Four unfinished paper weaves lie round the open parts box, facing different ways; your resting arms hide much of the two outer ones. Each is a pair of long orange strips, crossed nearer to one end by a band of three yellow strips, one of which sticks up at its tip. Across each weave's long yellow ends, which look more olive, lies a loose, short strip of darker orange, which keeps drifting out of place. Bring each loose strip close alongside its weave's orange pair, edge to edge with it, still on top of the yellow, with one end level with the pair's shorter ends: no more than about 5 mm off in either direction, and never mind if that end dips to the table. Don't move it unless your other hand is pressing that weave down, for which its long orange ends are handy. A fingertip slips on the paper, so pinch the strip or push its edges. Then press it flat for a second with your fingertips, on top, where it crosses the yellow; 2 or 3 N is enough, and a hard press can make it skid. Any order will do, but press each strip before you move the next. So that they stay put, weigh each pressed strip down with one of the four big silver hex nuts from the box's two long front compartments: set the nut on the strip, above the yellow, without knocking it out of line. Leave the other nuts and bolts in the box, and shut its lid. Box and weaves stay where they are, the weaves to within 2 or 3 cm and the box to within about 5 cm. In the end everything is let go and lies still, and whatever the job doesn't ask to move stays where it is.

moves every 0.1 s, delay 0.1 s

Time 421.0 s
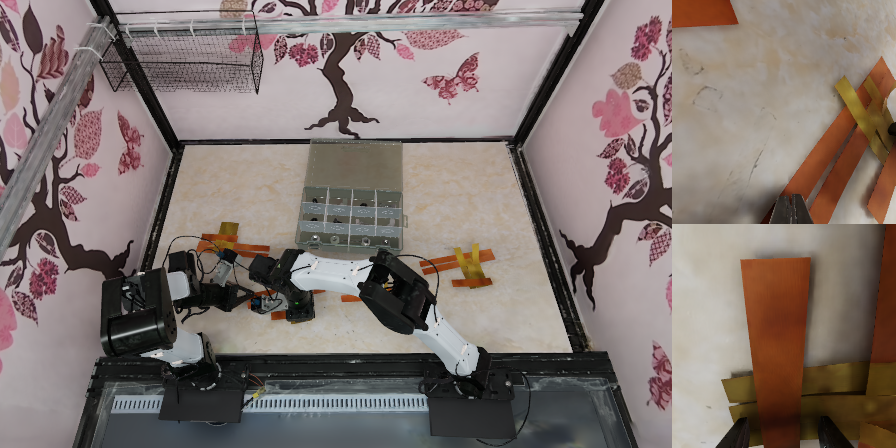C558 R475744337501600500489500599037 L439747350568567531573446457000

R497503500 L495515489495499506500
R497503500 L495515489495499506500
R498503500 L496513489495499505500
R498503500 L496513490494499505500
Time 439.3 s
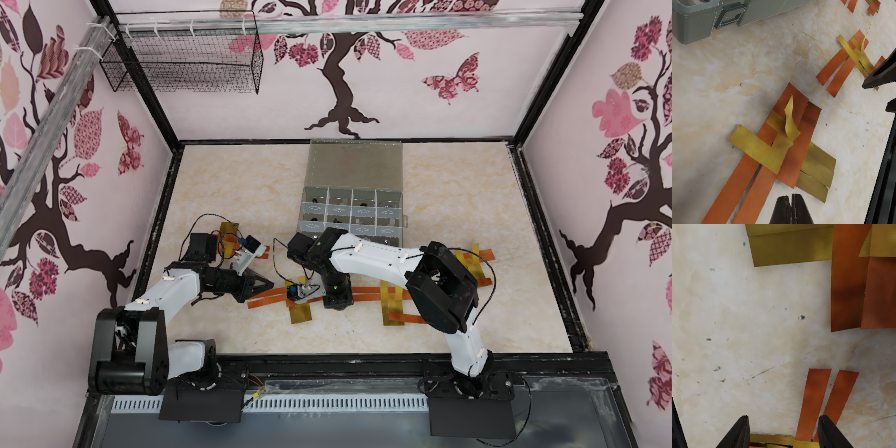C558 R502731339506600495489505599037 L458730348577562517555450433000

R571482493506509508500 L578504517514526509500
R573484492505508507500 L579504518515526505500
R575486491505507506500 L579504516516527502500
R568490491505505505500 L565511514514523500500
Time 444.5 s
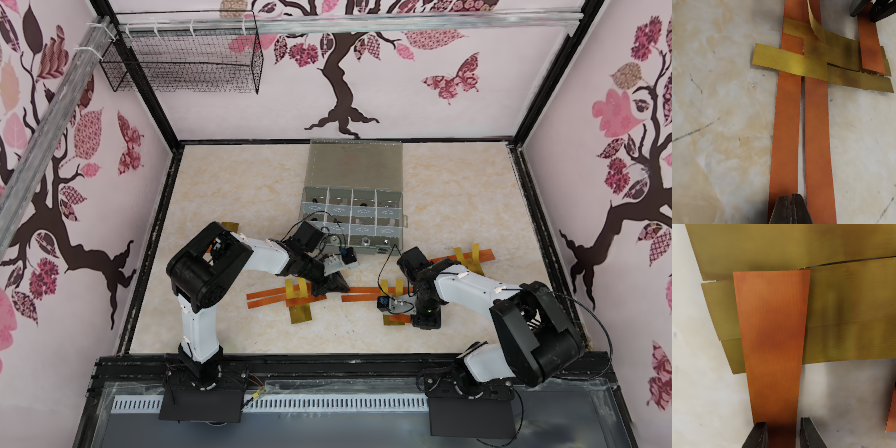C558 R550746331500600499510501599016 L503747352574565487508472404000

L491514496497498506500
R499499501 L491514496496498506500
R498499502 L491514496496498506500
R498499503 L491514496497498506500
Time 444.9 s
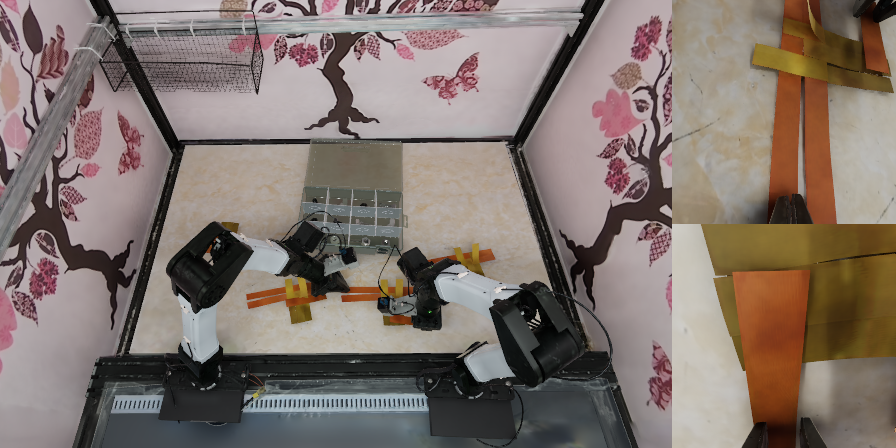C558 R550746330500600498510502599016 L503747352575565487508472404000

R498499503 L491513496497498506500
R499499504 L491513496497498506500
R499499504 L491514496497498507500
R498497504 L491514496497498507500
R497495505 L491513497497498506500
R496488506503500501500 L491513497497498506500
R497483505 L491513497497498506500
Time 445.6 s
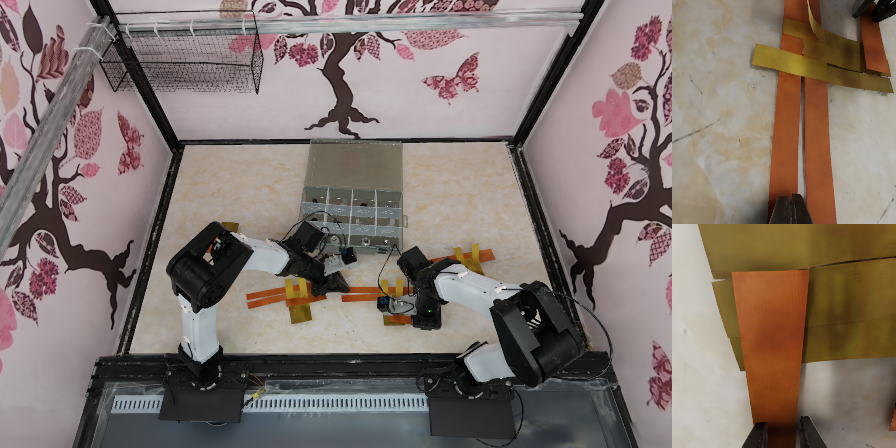C558 R550745331500600498510502599016 L503747352575565487508472404000

R498482504 L491513497497498506500
R499482503 L491513497497498506500
R497488508500497499500 L491513496497498506500
R495493513500495498500 L491513497497498506500
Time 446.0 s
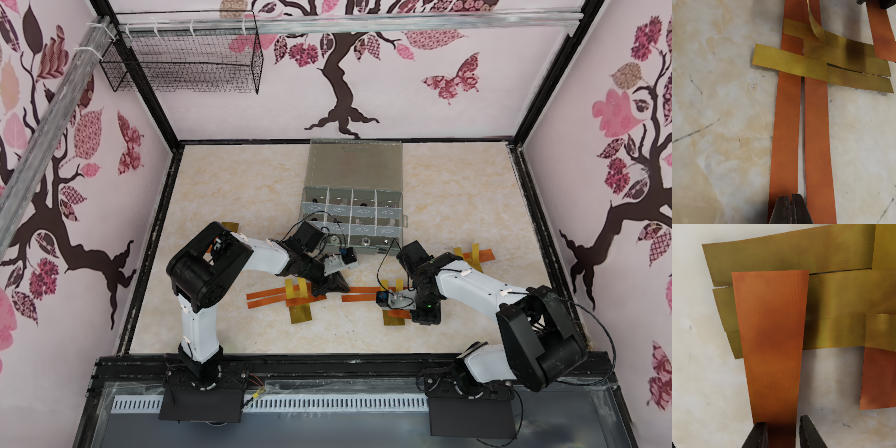C558 R549741333499600500510500599016 L503747352575565487508472404000

R492496521500491496500 L491513497497498506500
R490499526500489494500 L491513497497498506500
R492500523501489494500 L491513497497498506500
R495501518501490495500 L491513497497498506500
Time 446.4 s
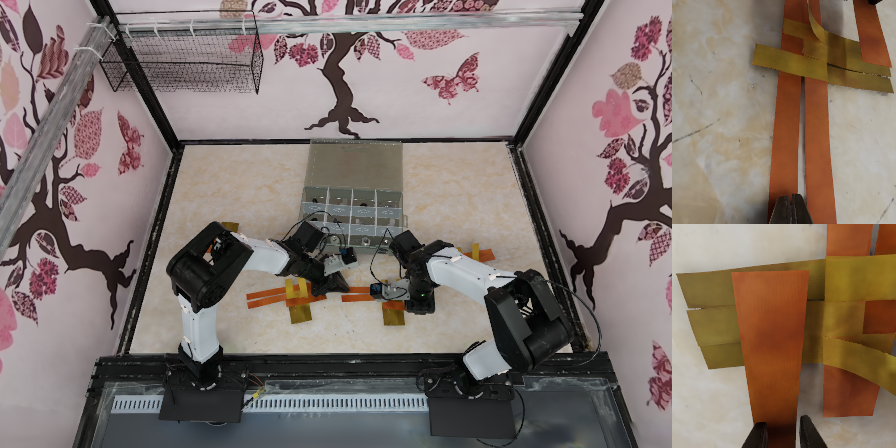C558 R545740340501600498504502600016 L503747352575565487508472404000

R500506509501493496500 L491513497497498506500
R501510506501495497500 L491513496497498506500
R501510504502497498500 L491513497497498506500
R501508504502497499500 L491513497497498506500
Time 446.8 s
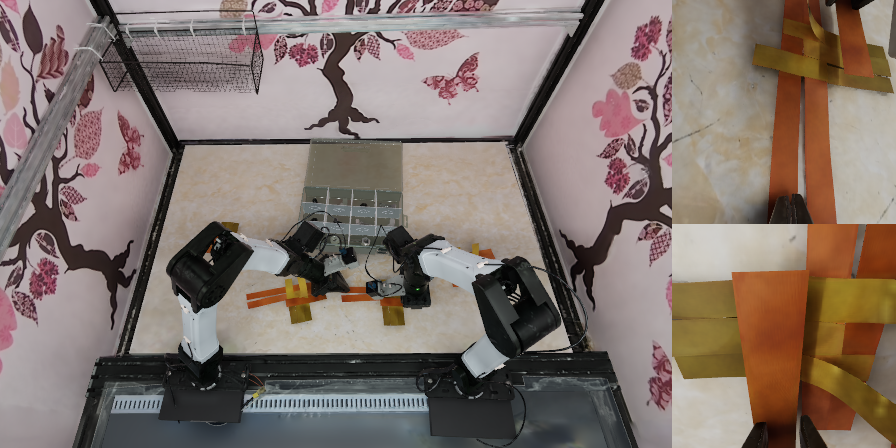C558 R544741342504600498499502600016 L503747352575565487508472404000

R502506502502498498500 L491513496497498506500
R503506500501498498500 L491513497497498506500
R504506499501498498500 L491513497497498506500
R504505498501498498500 L491513497497498506500
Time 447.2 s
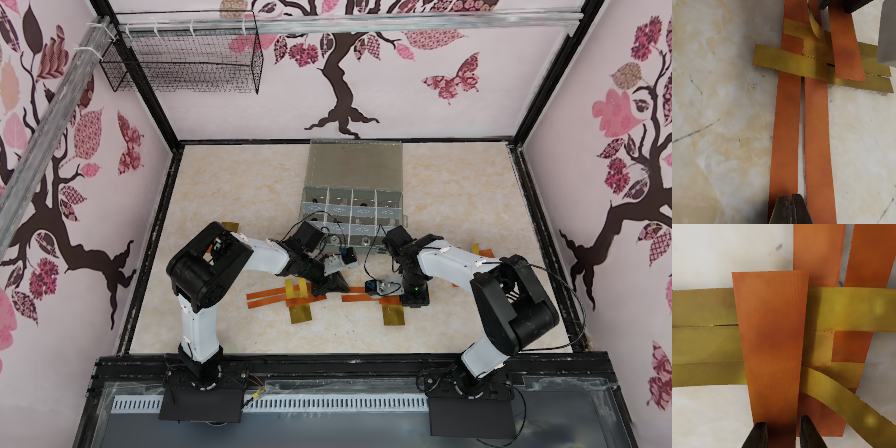C558 R544742344503600499499501600016 L503747352575565487508472404000

R504505498500498498500 L491513496497498506500
R503503499 L491513496497498506500
R501502500 L491513497497498506500
L491513497497498506500
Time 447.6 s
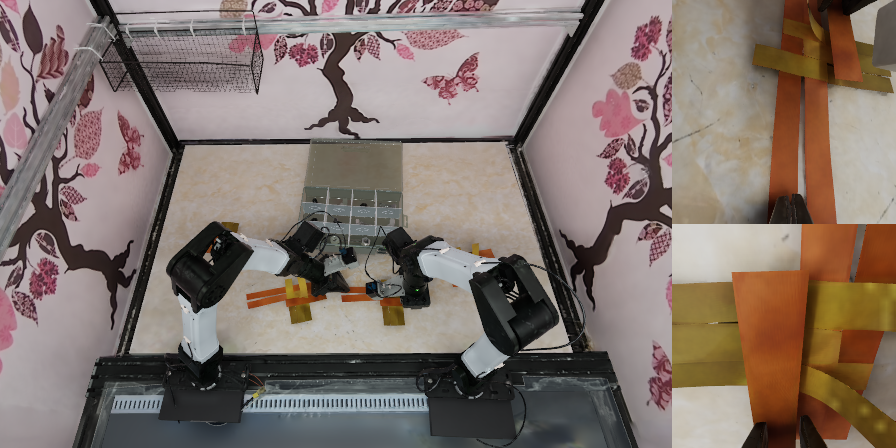C558 R545743343504600499498501600016 L503747352575565487508472404000

L491513496497498506500
L491513497497498506500
L491513497497498506500
L491513497497498506500
L491513497497498506500
R500500500500500500514 L491513496497498506500
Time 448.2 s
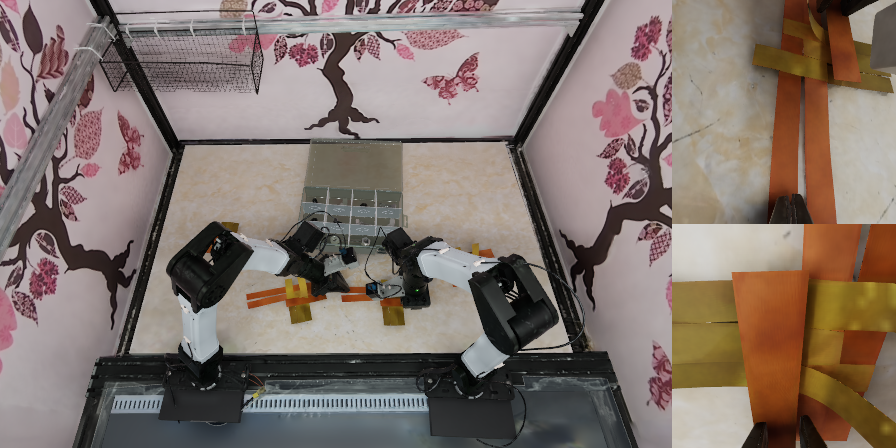C558 R545743343505600500497501600016 L503747352575565487508472404000

R500500500500500500514 L491513496497498506500
R500500500500500500510 L491513497497498506500
L491513497497498507500
L491513497497498506500
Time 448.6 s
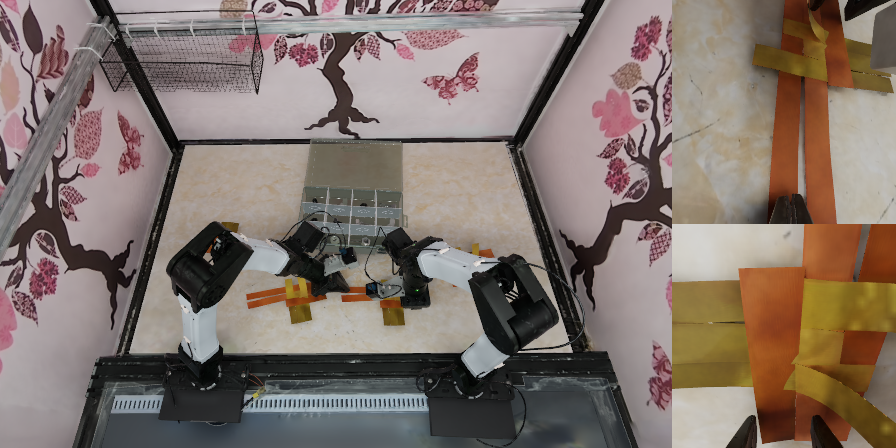C558 R545743343505600500497501600029 L503747352575565487508472404000

L491513496497498506500
L491513496497498506500
L491513497497498506500
R500497502 L491513496497498506500
R499495503502500500500 L491513497497498506500
R498487504 L491513497497498506500
R497480505503500501500 L491513496497498506500
R486478504502501503500 L491513496497498506500
R475479503502501504500 L491513496497498506500
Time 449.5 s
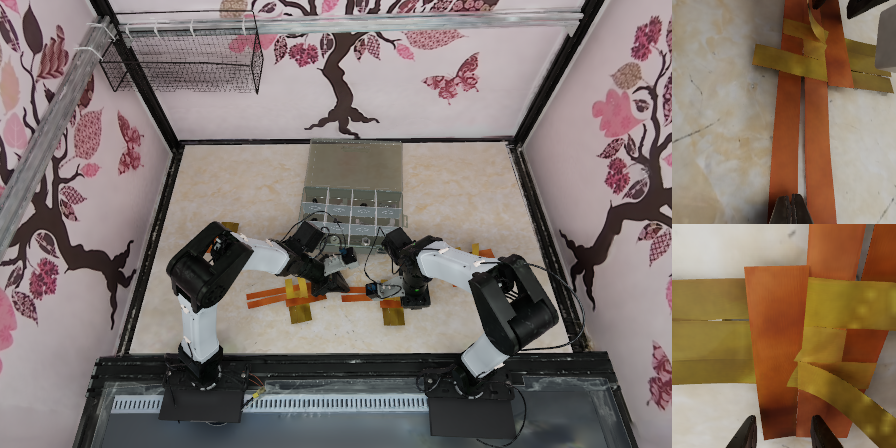C558 R544742343506600499496501600029 L503747352575565487508472404000

R466484500500501505500 L491513496497498506500
R464489497499503506500 L491513496497498507500
R475494497498504505471 L491513496497498507500
R485496498498505504471 L491513497497498506500
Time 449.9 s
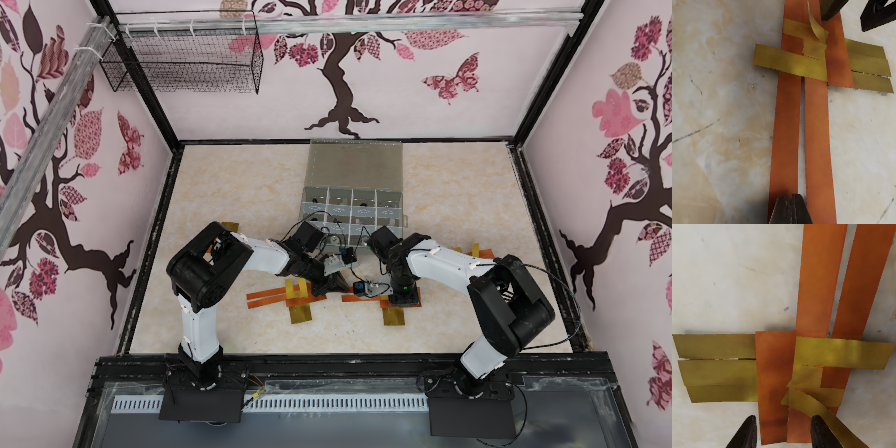C558 R535738343502600501493499600021 L503747352575565487508472404000

R492503500499505503487 L491513497497498506500
R494510501499504503500 L491513497497498506500
R494513502499503502500 L491513497497498506500
R495515501499502502500 L491513497497498506500
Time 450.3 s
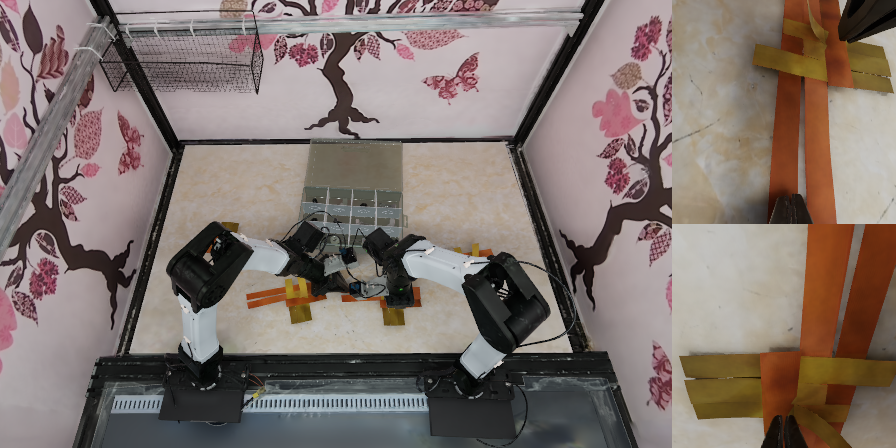C558 R534740342502600500495500600000 L503747352575565487508472404000

R495511501500502503500 L491513497497498506500
R495507501501502503500 L491513496497498506500
R496505500500502502500 L491513497497498506500
R497504499 L491513497497498506500
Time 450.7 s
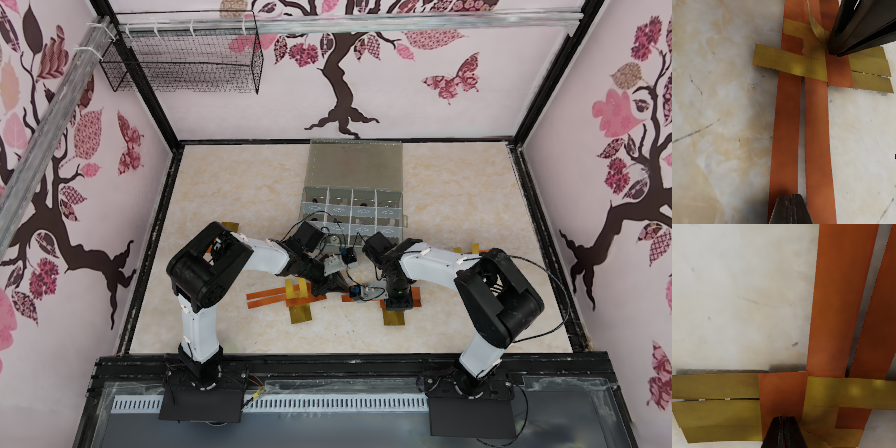C558 R534744342502600499495501600000 L503747352575565487508472404000

R498504498498502501500 L491513497497498506500
R498503498498502501500 L491513497497498506500
R498503498498502501500 L491513497497498506500
R498503498499502501500 L491513497497498506500
R498503498 L492512497497498506500
R498503498498502501500 L493511497497498505500
R498503498 L501498501500500500500
R498503498 L509485504502502494500
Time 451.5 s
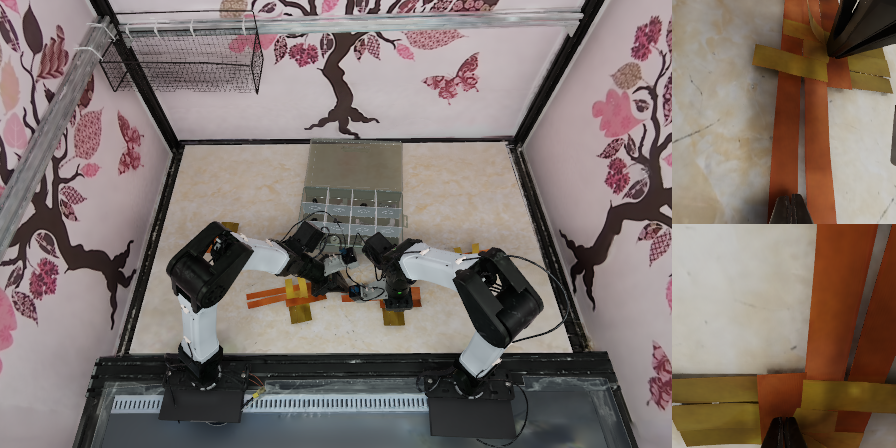C558 R534744342502600499496501600000 L503747352575565487508472404000

R499503498 L509478503502502494500
R499502498 L509472504503501494500
R499502498 L509472504503501494500
R499502498 L508473504503501494500
R499502498 L509473506503501494500
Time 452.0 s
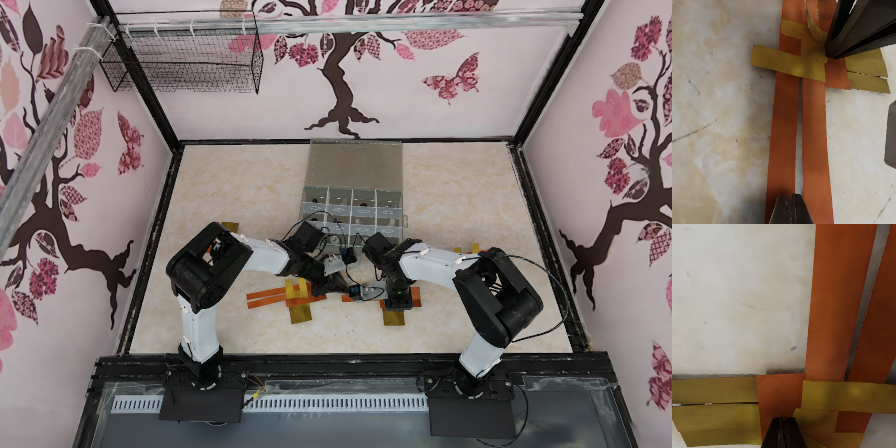C558 R534745342502600499496501600000 L503747352574565486508471405000

R499502498 L509474506504501493500
R499502498 L510473507504501493500
R499502498 L510473507504501493500
R499502498 L509476507504501493500
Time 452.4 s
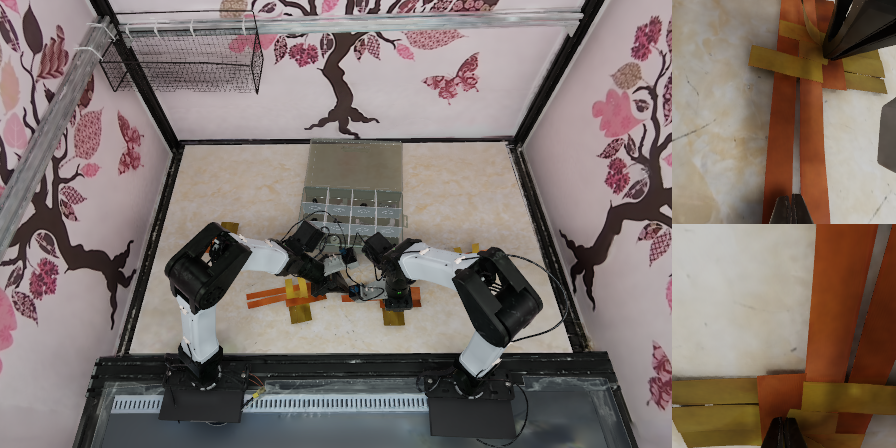C558 R534745342502600499496501600000 L503744352575565487507473404000

R499502498 L507483504502501495500
R499502498 L503493500500501497500
R499502498 L502498499
R499502498
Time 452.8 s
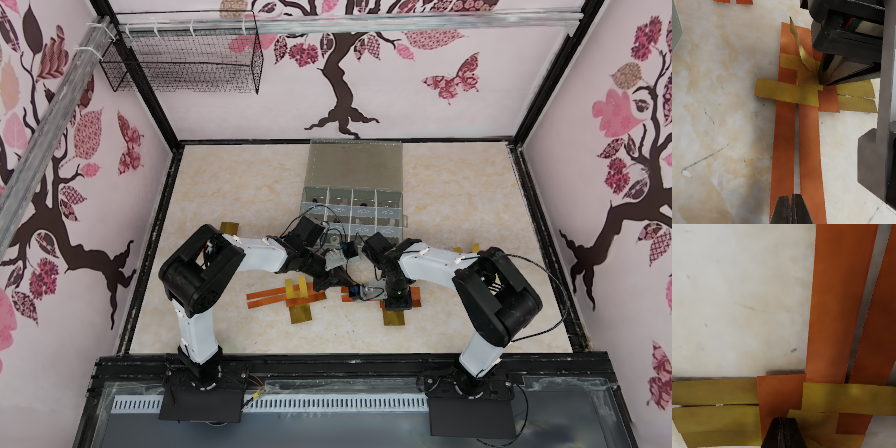C558 R534745342502600499496501600000 L505740353578562488506474404000

R499502498
R500502498
R500502498
R500502498
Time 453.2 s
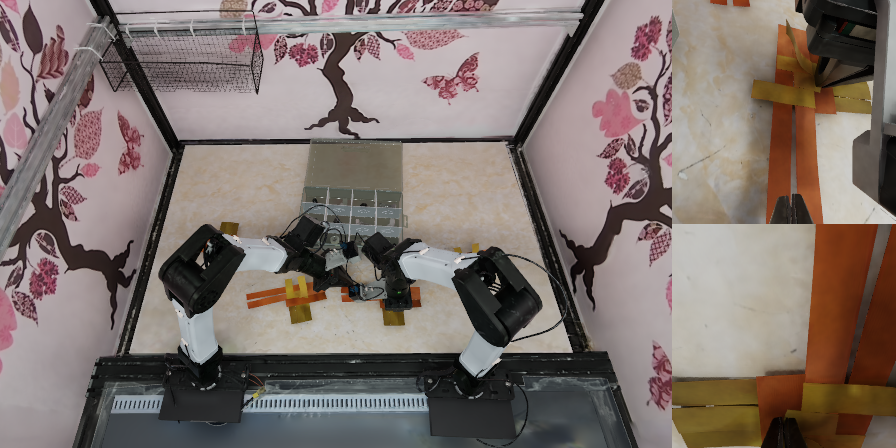C558 R534745342502600499496501600000 L505740353578561488506474404000

R500502498
R500502498
R500502498
R500502498
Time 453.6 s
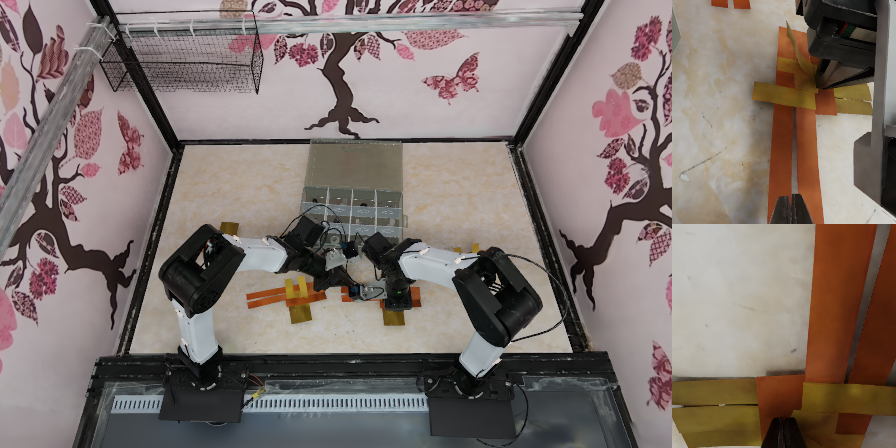C558 R533744342502600499496501600000 L505740353578561488505474404000

R499500500500501501500
R498497502501500501500
R496489505503500502500
R494481508504500503500
R494462509504500503500
R494444509504500503500
R502439509504500503500
R513445505503500502500
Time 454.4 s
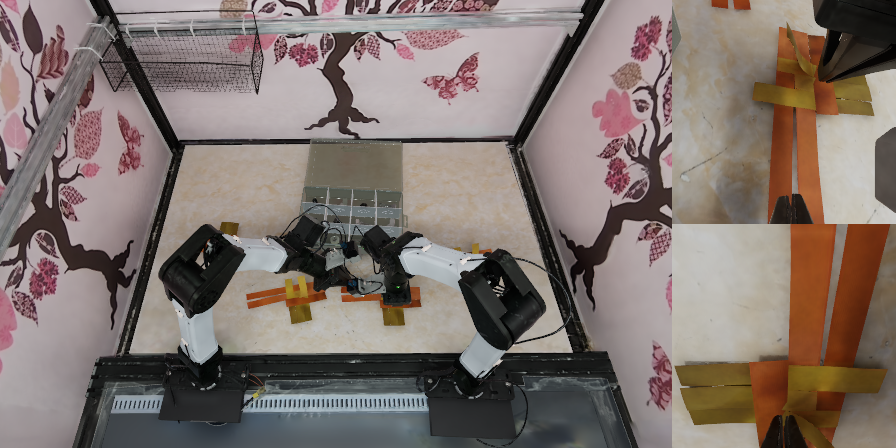C558 R531737345500600501496499600000 L505740353578561488505474403000

R539465504499503500500
R558479508498505499500
R572485514499519499538 L499495500
R577489514499530500538 L499489500
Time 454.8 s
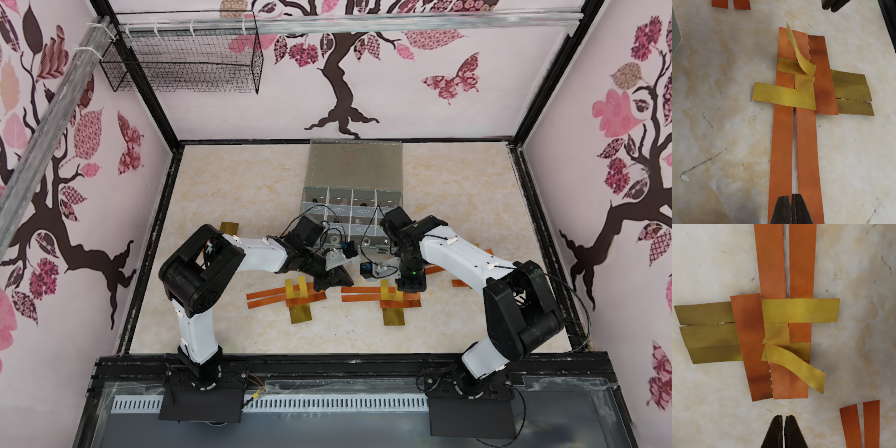C558 R543728349499600501506499600006 L505740353578561488505474403000

R578491512499545500525 L500476500
R577491513499555500500 L500464500
R564491511500562500500 L511466503500495501500
R553491512500566500500 L520477506499491503500
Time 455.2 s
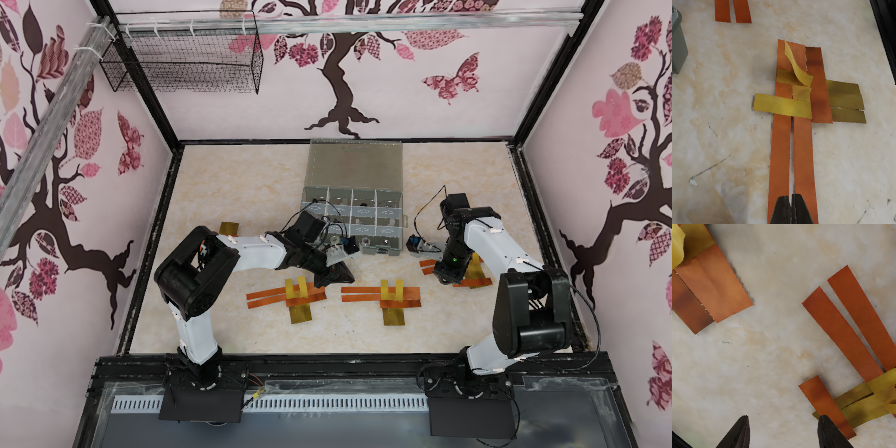C558 R571728354499600499560501580037 L507732355579560489506476403000

R532491511501568499500 L541493512497481506500
R517490508501571499500 L558502520496472508500
R506490504502573499500 L573506531496464506500
R504489503502576499500 L578507540497459504500
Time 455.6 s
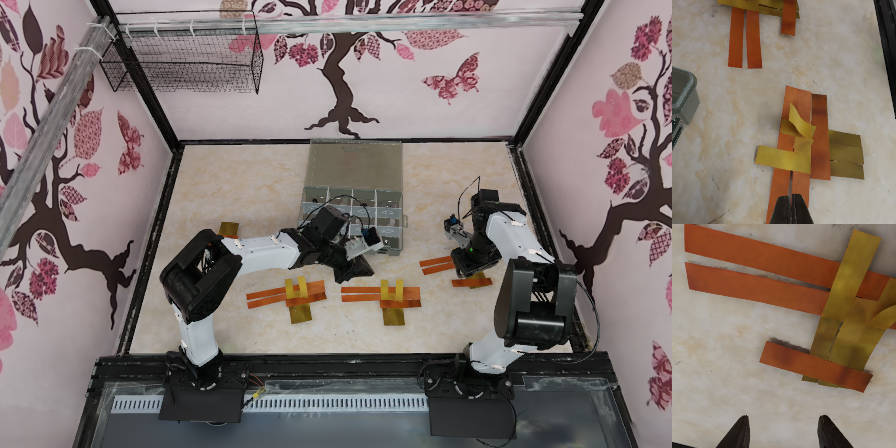C558 R577728356500600498597501525037 L525729357577564500521473406000

R503489504502578498500 L576505545498455500500
R503489503502579498500 L574503548499454497500
R503489504502580498500 L559510542499460495500
R504489504502581498500 L544519536500466495500
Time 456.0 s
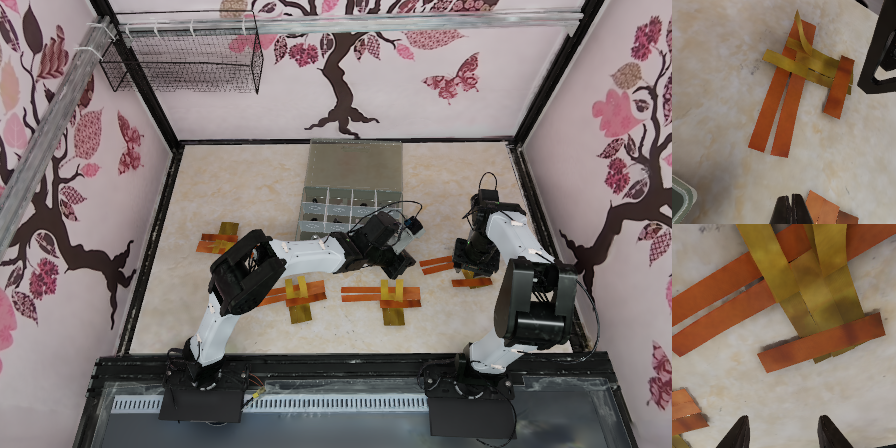C558 R577728357500600497593499462037 L549730365574563522549472418000

R504491504502579498500 L520530527500475498500
R505493504502578498500 L507535521501483499500
R505503504502565497500 L500524515502489499500
R505512504502554497500 L500512511503493498500
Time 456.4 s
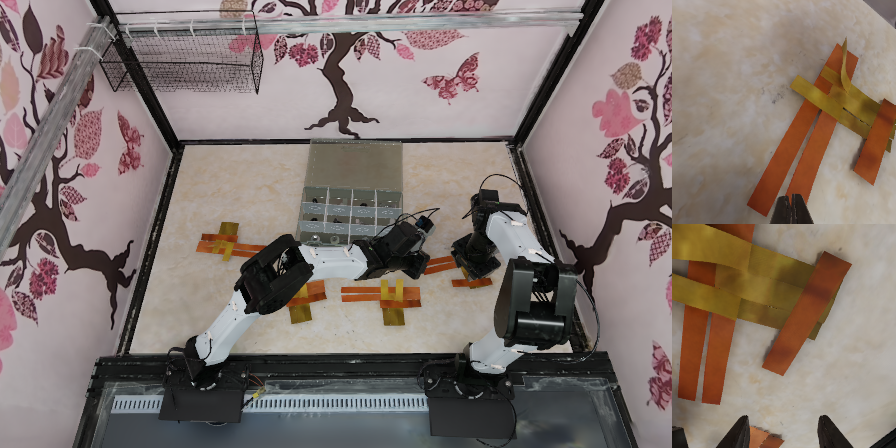C558 R576728358499600496544497410037 L557739371569563535564469430000

R505515503502536497500 L500504508503495499500
R506513503502522497500 L499504507503496500500
R506504506504512497500 L497507505502496501500
R506499507504506497500 L497507505502496501500
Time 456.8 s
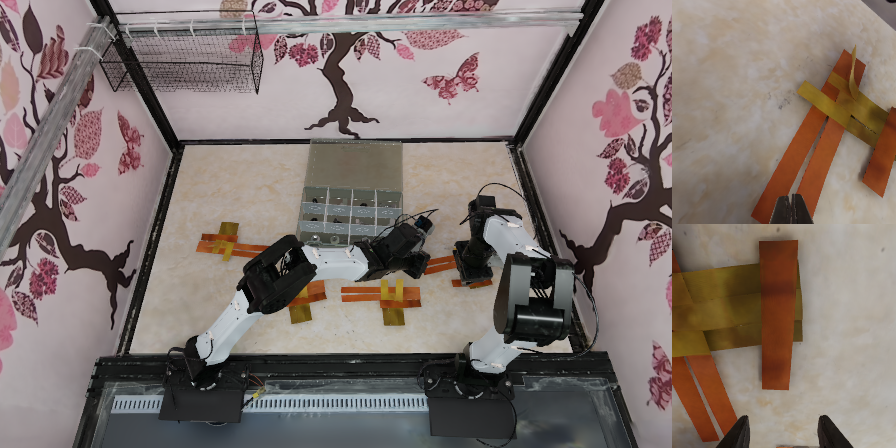C558 R576734358499600495510495401037 L557739372570561538565468431000

R506497505503504497500 L498507504501497501500
R506496503502502498500 L497508502
R506496502502502498500 L498507499
R505496501 L498504499
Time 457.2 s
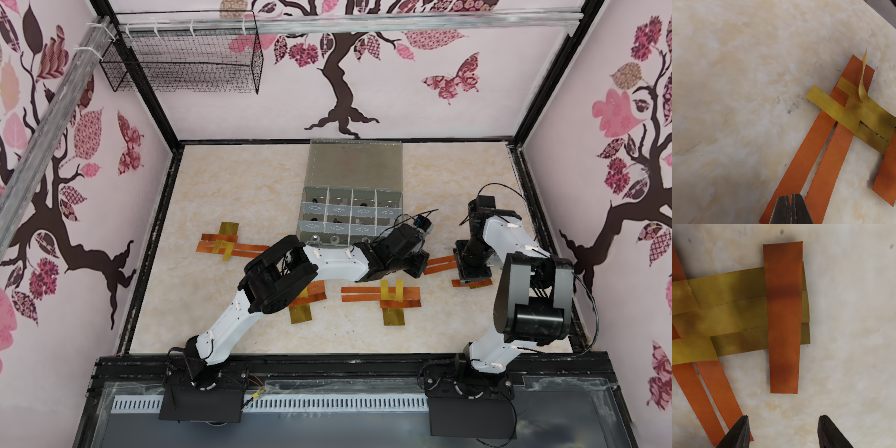C558 R576734359499600496506497400037 L557740374568561541567470433000

R504496501 L499502499
R504496501 L499502498
R504496501
R504496501
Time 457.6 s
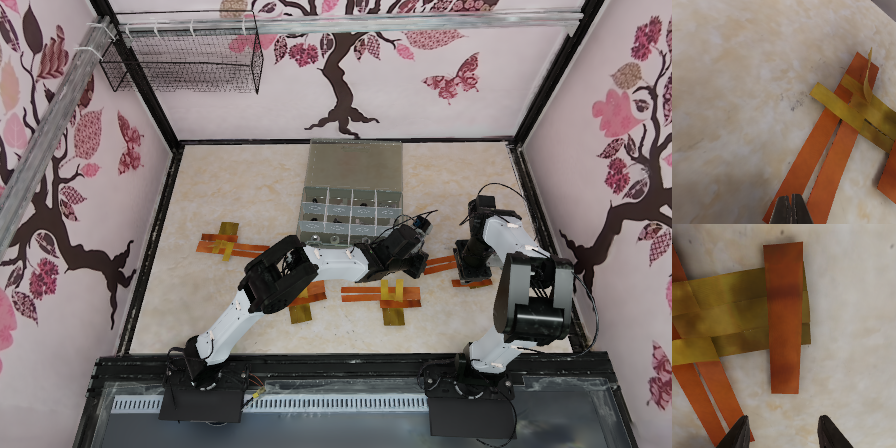C558 R576734359499600497506497400037 L557741374568561541568470433000

R503496501
R502497501
R501498500
hold
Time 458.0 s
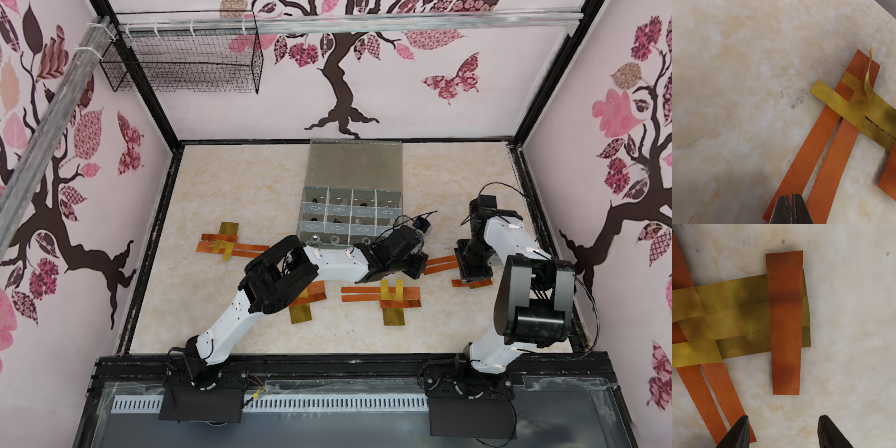C558 R577733359500600498506498400037 L557742374568561541568470433000

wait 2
R500504501 L502502499501500499500
R501508501 L504504499
R502521501 L505512498501500498500
R502533500 L505519498
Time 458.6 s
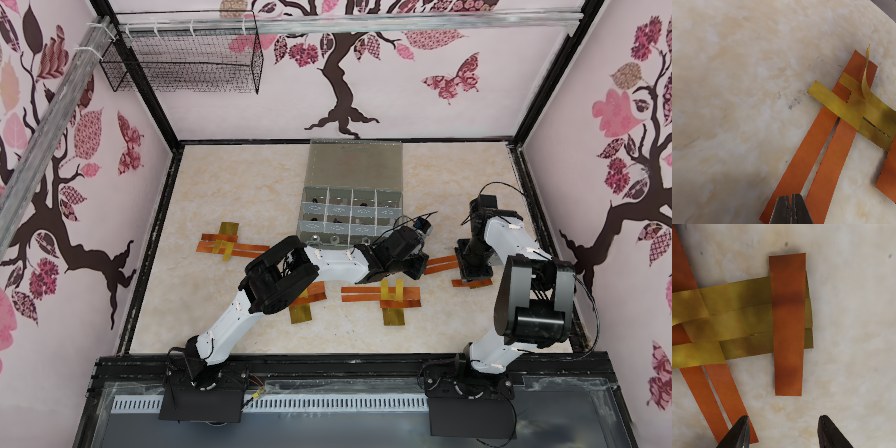C558 R578734360501600499505499400037 L558742373569560541567470432000

R501534500 L501523498500500501500
R500530502 L496523498499500503500
R500521505 L495516498499499504500
R500516504 L493517498498499505500
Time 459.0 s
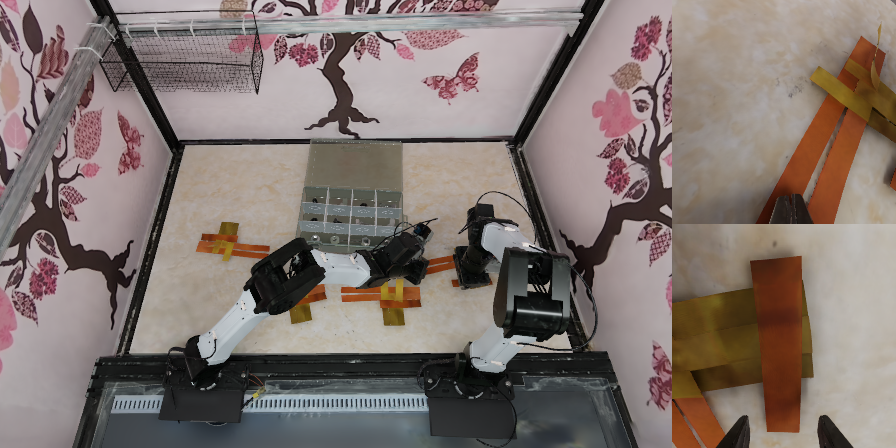C558 R578741359501600498504498400037 L558747372569560540567469432000

R500514500498499500500 L493517498498499505500
R499513497497499500500 L493517498498499505500
R499511496496499500500 L493517498498499505500
R499510496497499500500 L493517498498499505500
